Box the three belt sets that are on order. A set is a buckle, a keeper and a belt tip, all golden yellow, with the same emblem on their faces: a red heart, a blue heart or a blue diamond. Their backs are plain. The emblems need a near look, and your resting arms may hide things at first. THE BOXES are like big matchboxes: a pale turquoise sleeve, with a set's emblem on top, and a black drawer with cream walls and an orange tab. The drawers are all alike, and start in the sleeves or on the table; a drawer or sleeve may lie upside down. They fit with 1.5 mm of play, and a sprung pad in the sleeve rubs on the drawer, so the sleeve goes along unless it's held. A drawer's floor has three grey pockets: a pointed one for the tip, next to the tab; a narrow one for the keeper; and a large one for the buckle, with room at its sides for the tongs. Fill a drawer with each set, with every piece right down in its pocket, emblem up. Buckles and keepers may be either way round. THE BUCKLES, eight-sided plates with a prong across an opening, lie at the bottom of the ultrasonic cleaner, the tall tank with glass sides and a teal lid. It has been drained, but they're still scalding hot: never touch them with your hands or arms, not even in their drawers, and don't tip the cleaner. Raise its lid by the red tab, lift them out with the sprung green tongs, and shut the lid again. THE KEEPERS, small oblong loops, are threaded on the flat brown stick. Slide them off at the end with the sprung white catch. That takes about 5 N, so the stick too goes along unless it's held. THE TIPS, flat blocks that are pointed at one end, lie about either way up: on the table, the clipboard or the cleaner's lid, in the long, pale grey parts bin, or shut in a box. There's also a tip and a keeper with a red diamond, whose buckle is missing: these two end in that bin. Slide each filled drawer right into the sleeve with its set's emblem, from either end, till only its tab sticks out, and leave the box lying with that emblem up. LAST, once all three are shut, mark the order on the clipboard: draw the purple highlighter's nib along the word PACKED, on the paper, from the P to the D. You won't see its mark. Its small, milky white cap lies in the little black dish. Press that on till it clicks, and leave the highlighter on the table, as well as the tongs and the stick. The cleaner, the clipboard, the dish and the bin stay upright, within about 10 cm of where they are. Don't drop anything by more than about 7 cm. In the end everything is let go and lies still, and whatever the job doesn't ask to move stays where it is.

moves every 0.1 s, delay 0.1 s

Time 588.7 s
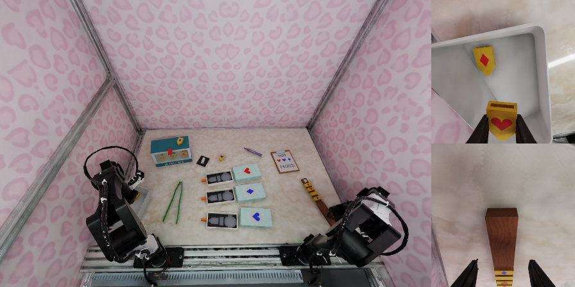C551 R639711318495598521404500473052 L403703328491599507590511457028

L514490490
L529479480
L538475474
L541481469497501499490
L538492468494500497490
L540500473492500496490
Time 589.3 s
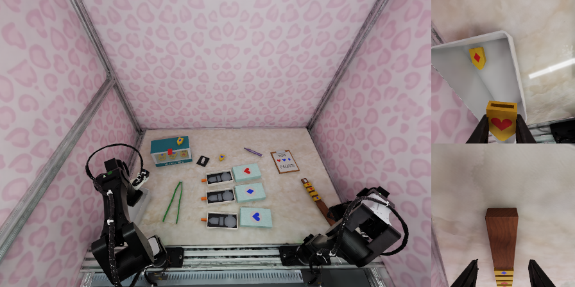C551 R639711318495598521404500473052 L413692324488598514588517455028

L542503479493500497490
L538504484494499498490
L528511499494498499490
L519516514494496500490
L514519524495497501490
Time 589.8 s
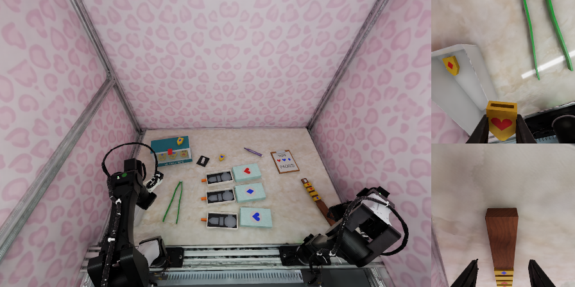C551 R639711318495598521404500473052 L430690321493599511586512450028

L508525531497497502490
L503527535501497503490
L501528535502497503490
L500533534502498503490
L500538532502498503490
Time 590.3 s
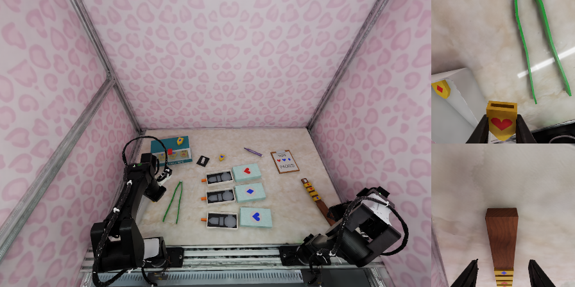C551 R639711318495598521404500473052 L435699332494600507586508450028

L500540528501499503490
L499539523
L498534519
L498530515
L498527511
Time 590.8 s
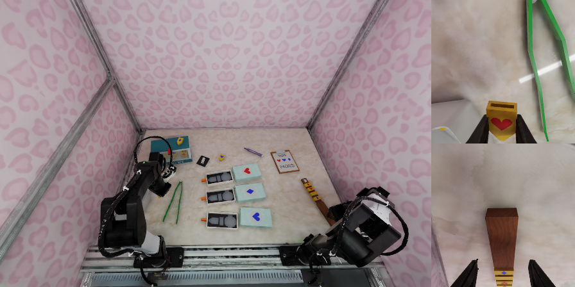C551 R639711318495598521404500473052 L436710341494600508586509450028

L498524508
L497521505
L496520501498499502490
L496520498498500502490
L496521495497500502490
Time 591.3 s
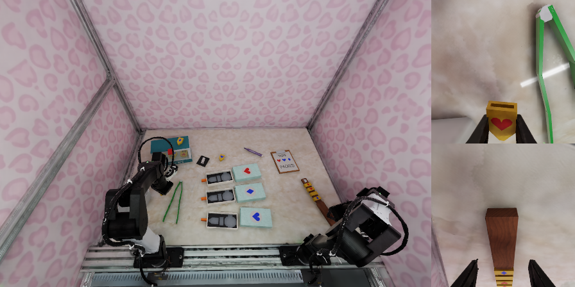C551 R639711318495598521404500473052 L437715346494599510586510451028

L496522495497500502490
L496521495497500502490
L496517495497500502490
L496514494497500502490
L496512494497500502490
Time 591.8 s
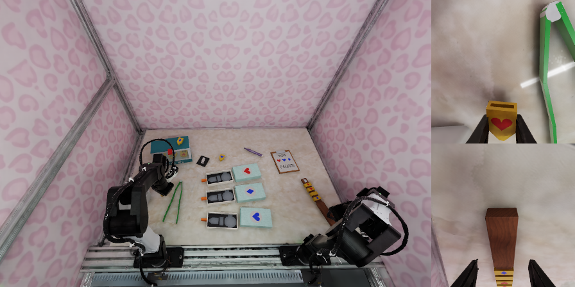C551 R639711318495598521404500473052 L437718346494599510586510451028

L496512493497500502490
L496513493497500502490
L496513493497500502490
L497510494497500502490
L497506497
